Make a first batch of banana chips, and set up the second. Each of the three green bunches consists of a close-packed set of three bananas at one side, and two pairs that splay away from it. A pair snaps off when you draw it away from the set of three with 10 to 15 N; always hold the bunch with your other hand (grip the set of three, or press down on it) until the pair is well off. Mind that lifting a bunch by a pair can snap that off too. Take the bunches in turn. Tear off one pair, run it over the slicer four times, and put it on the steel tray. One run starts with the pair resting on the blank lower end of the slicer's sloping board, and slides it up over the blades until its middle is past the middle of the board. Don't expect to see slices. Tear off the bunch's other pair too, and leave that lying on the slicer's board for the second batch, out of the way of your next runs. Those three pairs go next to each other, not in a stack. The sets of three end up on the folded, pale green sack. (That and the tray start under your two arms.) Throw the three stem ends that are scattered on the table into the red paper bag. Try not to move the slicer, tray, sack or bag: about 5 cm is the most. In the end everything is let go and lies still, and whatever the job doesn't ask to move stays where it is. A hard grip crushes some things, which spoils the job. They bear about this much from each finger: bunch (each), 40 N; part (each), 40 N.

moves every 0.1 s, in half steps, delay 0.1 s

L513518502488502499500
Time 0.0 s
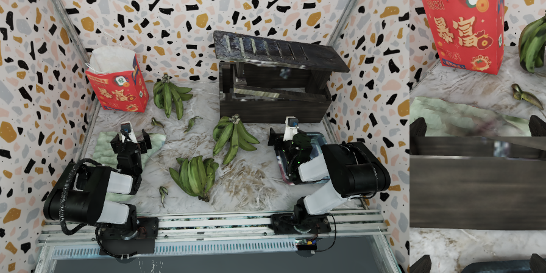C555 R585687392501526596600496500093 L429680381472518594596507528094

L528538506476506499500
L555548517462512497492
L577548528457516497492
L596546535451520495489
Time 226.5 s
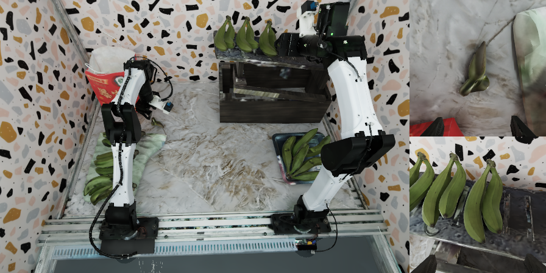C555 R572608423476549584597513521083 L443693416500600499469499405061

L500496497
L500496497
L500496497
L500496497
L500496497
L500496497
L508516509506508502500
L517534521512518501500
L523556520512522501500
L524556528517520501500
L514544521514514501500
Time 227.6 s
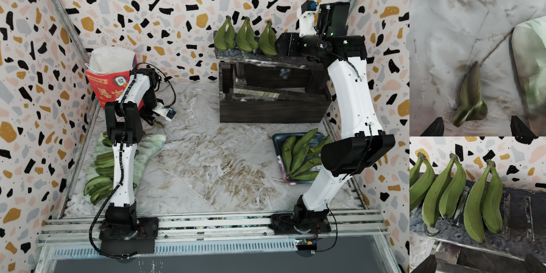C555 R572608423476549584597513521083 L446706413500600493460494408061

L504530515512508501500
L497502520513504500495
L500500500500500500495
L500500500500500500492
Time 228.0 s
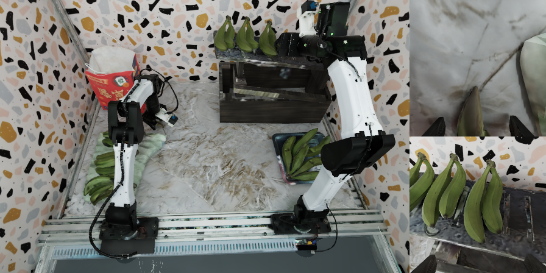C555 R572608423476549584597513521083 L447710413500600494458495409056

L498500499497498500492
L498500499499498502492
L499500502500498500492
L498500503500498500492
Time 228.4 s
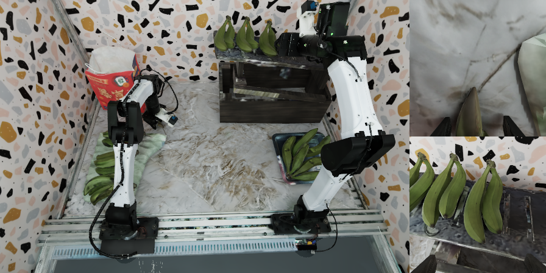C555 R572608423476549584597513521083 L447710412500600493458494409044

L498500503500498500492
L498500503500500500492
L498500503500500500492
L499502502500500500492
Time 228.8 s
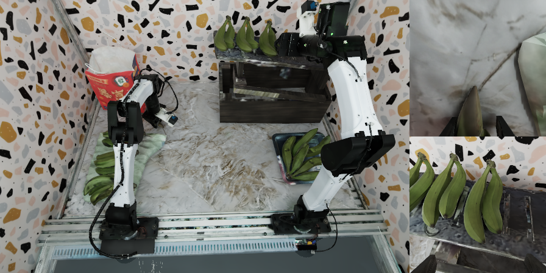C555 R572608423476549584597513521083 L447709413500600494458494409032

L498504499500500500492
L498506499499500502492
L498506499499500502492
L498504496499500502492
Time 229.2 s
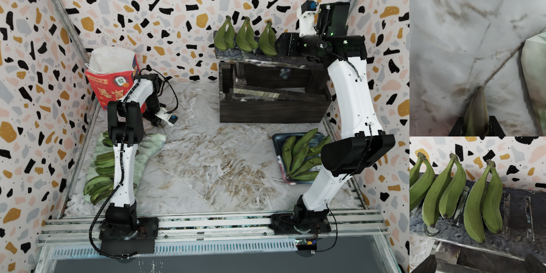C555 R572608423476549584597513521083 L447709413500600494458495409020

L498504496497500500492
L498504496497500500492
L498504496497500500493
L498504496497500500495
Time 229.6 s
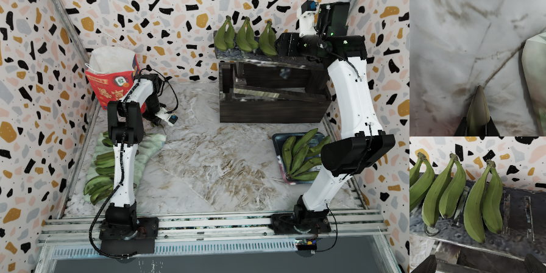C555 R572608423476549584597513521083 L447709413500600494458495409016

L499502502497500500531
L501498506499500502531
L502496507500500500492
L502494511503500500492
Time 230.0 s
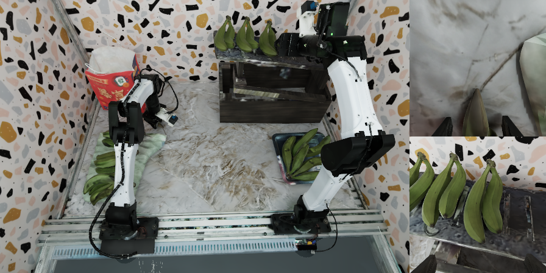C555 R572608423476549584597513521083 L447710413500600492458493410034

L501492508503500500492
L501492508504500501492
L500494507504500501492
L500492507504500501492
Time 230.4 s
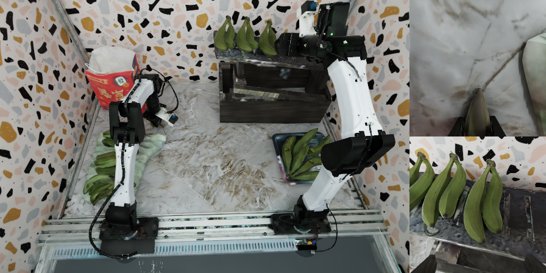C555 R572608423476549584597513521083 L447710413500600492458492410022

L501492506504500501492
L501492506504500501492
L501494506504500501493
L501492506504500501493
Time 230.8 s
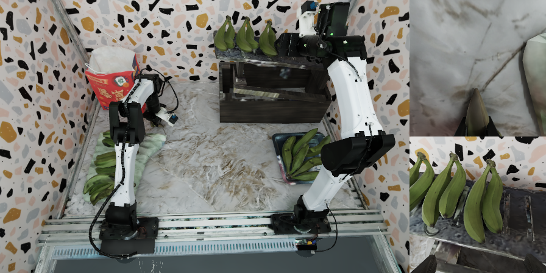C555 R572608423476549584597513521083 L447710413500600492458493410015

L501494506503500500495
L502494504503500500506
L502494504
L500494503
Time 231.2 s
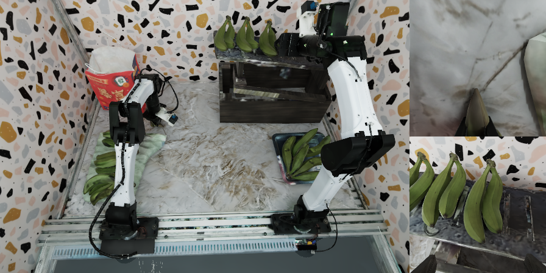C555 R572608423476549584597513521083 L447710413500600492458493410015

L500494503
L500494503
L500494503
L500494503
L500494503
L500494503
L500494503
L500494503
L500494503
L500494500
L500494497
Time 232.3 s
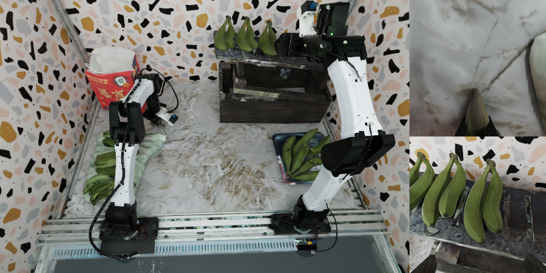C555 R572608423476549584597513521083 L447710414500600494458494409015

L500494497
L500470487496498499500
L500448477491498498500
L509406494501488488500
L519374512513478477500
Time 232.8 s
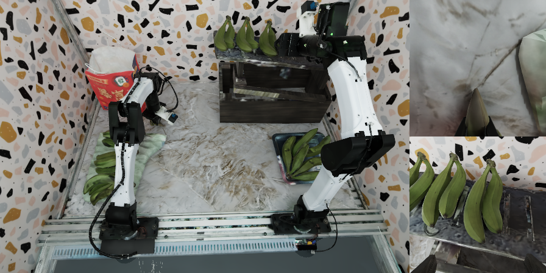C555 R572608423476549584597513521083 L447705414500600493459494409015

L526352522522464464500
L530346520526454452500
L523352520527448448500
L518360526531446446500
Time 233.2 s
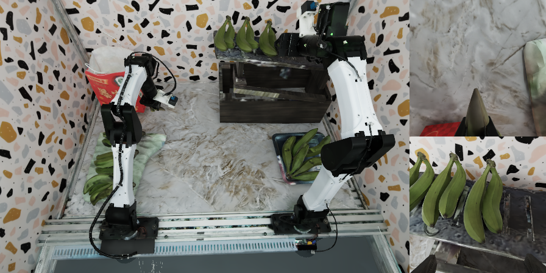C555 R572608423476549584597513521083 L451683418514599509473513405015

L519364537534446445500
L522368544535448444500
L520370550536448442500
L513374552536448442500
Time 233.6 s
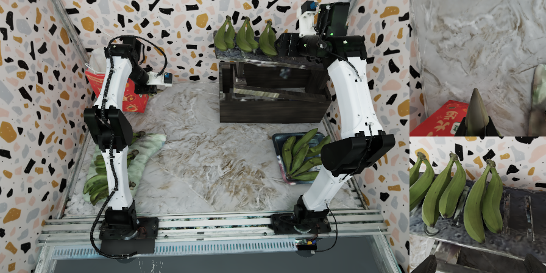C555 R572608423476549584597513521083 L453657421532588535507535406015

L500376556538448443500
L491374561541446443500
L479378567541446443500
L468382571541446443500
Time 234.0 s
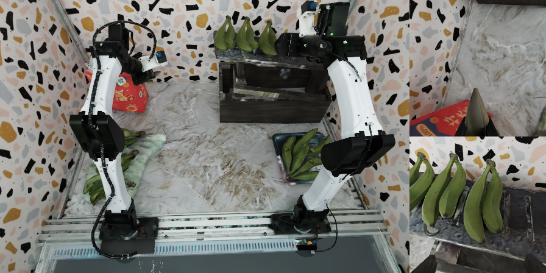C555 R572608423476549584597513521083 L453642424538574555536543417015

L453390575541446443500
L442400574540446445500
L426408574537444445500
L415412576538444446500
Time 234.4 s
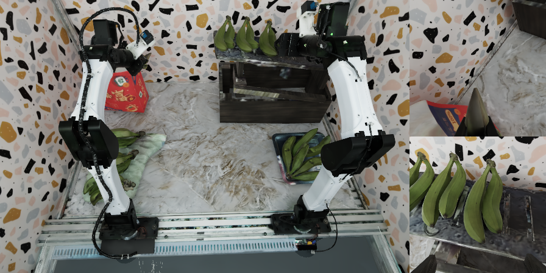C555 R572608423476549584597513521083 L445628432535554577571539441015

L400422579537442448500
L386432577534440448500
L374444577532438449500
L364462580529438449500
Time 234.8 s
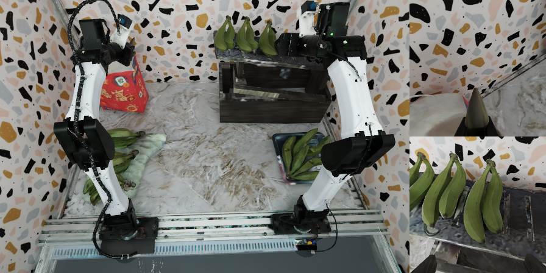C555 R572608423476549584597513521083 L433621438523539589590526465015

L360492585523442453500
L357514590518444456500
L376514581515456466500
L398504568517466478500
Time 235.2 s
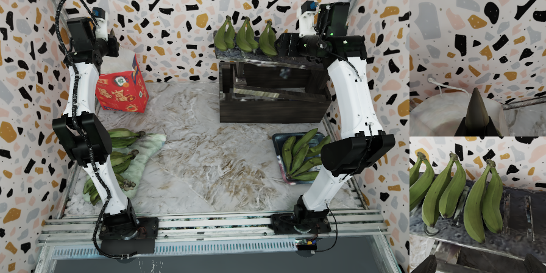C555 R572608423476549584597513521083 L412621448503531595600504495015

L432492546517478488500
L459488534516486495500
L472490527513492500500
L477492527513494502500
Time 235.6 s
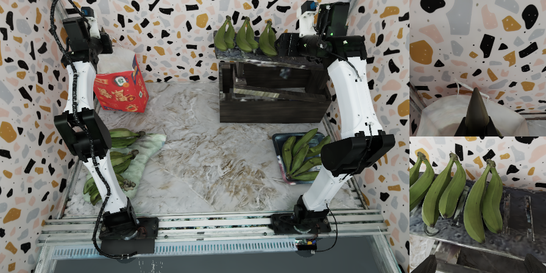C555 R572608423476549584597513521083 L407621451498529596600498503015

L477494527513494502500
L477500527510494503500
L480502523509496502500
L484498515506496502500
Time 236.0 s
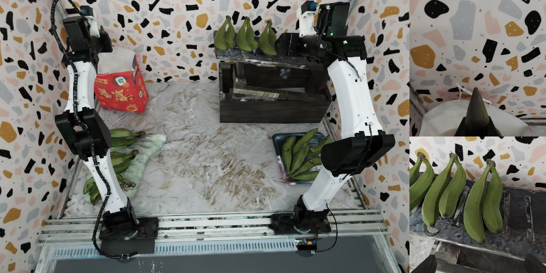C555 R572608423476549584597513521083 L405621454496526596600499504015

L489490504506498502500
L494486501
L500488500
L501494498
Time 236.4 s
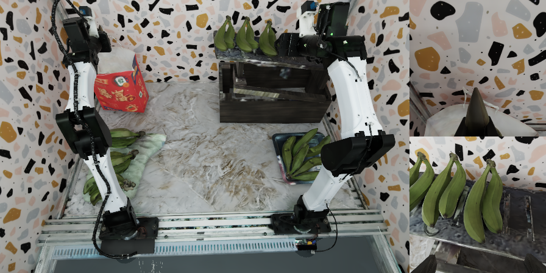C555 R572608423476549584597513521083 L403620455495524597600499505015

L502498497
hold
hold
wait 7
L501502498498500499540
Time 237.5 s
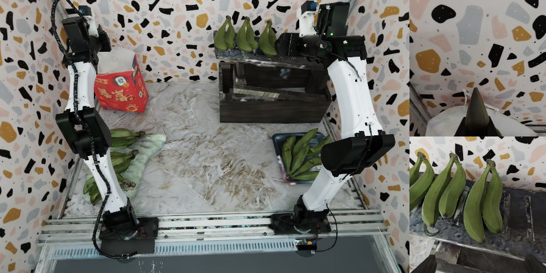C555 R572608423476549584597513521083 L403620455495523597600499505015

L501502498498500499540
L501500498498500499526
hold
hold
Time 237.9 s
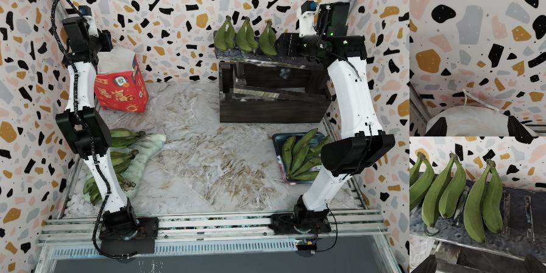C555 R572608423476549584597513521083 L403620455495524597600499505057

hold
hold
hold
L502484481
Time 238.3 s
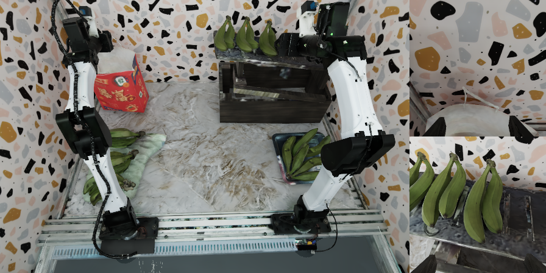C555 R572608423476549584597513521083 L403621454495525597600499505058

L505472464
L506458432
L506442409
L502438411
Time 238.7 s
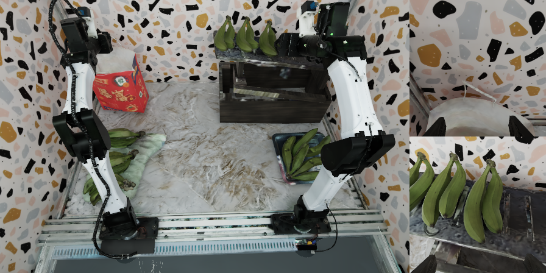C555 R572608423476549584597513521083 L404617447495526596600499506058

L501442426
L502474461
L502510487
L503534502491504498500
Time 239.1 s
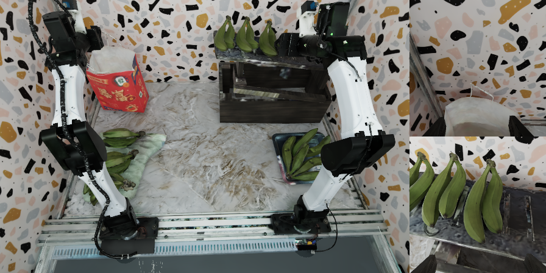C555 R572608423476549584597513521083 L404605437493520598600500507058

L502536507491502498500
L502532507493502500500
L501526506496502499500
L501522506
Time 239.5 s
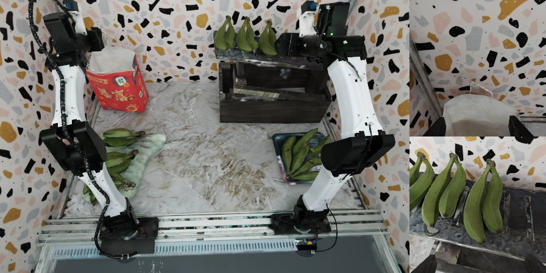C555 R572608423476549584597513521083 L404607437494522597600499507058

L501514506
L500502503
hold
hold
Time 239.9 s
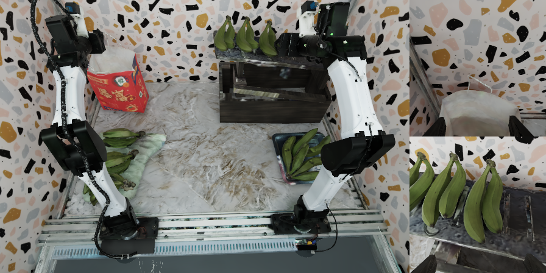C555 R572608423476549584597513521083 L404610437495524597600499506058

L498498503
L499496502
hold
hold
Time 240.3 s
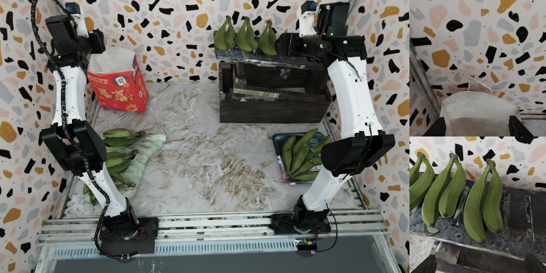C555 R572608423476549584597513521083 L404609437495523597600499506058

hold
hold
hold
hold
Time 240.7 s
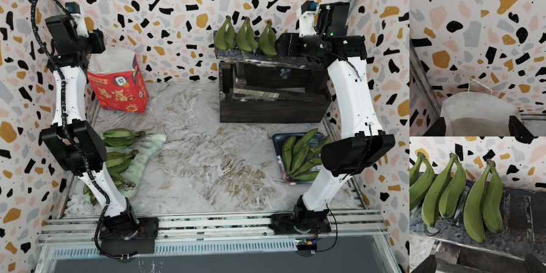C555 R572608423476549584597513521083 L404609437495523597600499506058

hold
hold
hold
hold
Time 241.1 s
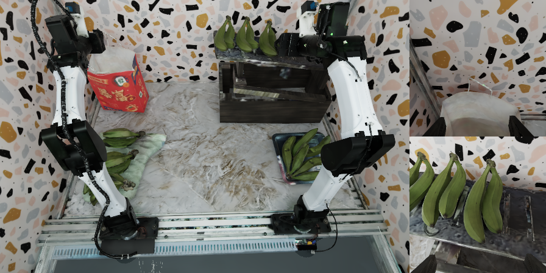C555 R572608423476549584597513521083 L404609437495523597600499506058

hold
hold
hold
hold
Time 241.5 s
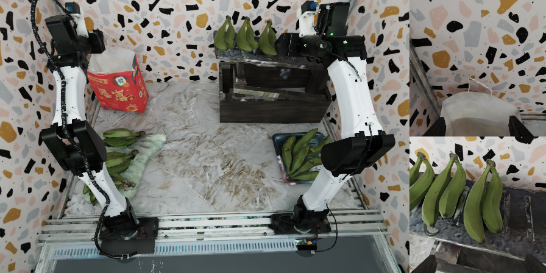C555 R572608423476549584597513521083 L404609437495523597600499506058

done
